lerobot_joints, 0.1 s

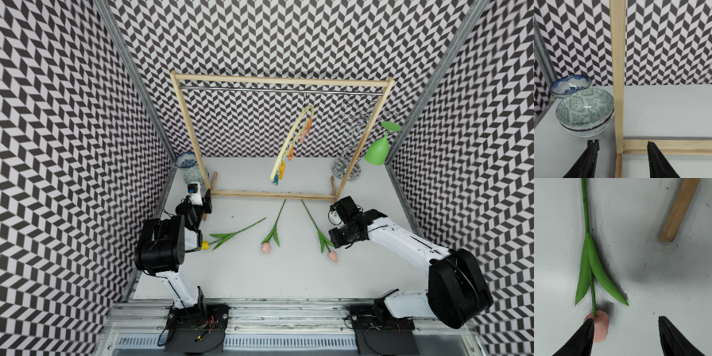R joints 23 80 49 -45 4 5, 254 -205 77, 23 2 -97, 31 -95 5, 58. L joints 9 103 27 68 12 2, 433 342 132, 99 -4 -14, -4 -100 0, 47. Camera -108 72 902, 62 0 -78, 0 -100 0
{"right_j1.pos": 23.4, "right_j2.pos": 80.4, "right_j3.pos": 48.6, "right_j4.pos": -44.5, "right_j5.pos": 4.4, "right_j6.pos": 5.0, "right_grip.pos": 62, "left_j1.pos": 9.4, "left_j2.pos": 102.5, "left_j3.pos": 27.2, "left_j4.pos": 68.0, "left_j5.pos": 12.0, "left_j6.pos": 1.7, "left_grip.pos": 50}

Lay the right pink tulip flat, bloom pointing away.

{"right_j1.pos": 25.3, "right_j2.pos": 85.4, "right_j3.pos": 54.9, "right_j4.pos": -53.4, "right_j5.pos": 2.3, "right_j6.pos": 6.0, "right_grip.pos": 61, "left_j1.pos": 9.3, "left_j2.pos": 102.4, "left_j3.pos": 27.1, "left_j4.pos": 68.4, "left_j5.pos": 11.8, "left_j6.pos": 1.6, "left_grip.pos": 49}
